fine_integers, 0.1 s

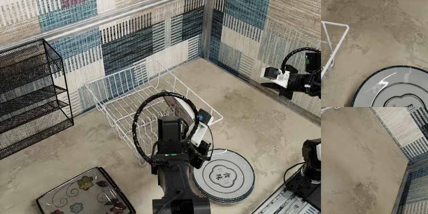R 267 -344 230, 91 9 -41, 37 -64 68, 22. L 225 -2 198, 14 -89 -43, -99 -14 -3, 28. Camera -191 520 910, 57 -49 -66, -65 -76 1
26678,-34396,23003,21025,10579,14158,2209,22535,-160,19834,16435,-14533,10708,2839

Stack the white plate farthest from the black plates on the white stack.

26683,-34403,23020,21008,10587,14165,2250,25791,-997,20397,18077,-11279,10311,2800
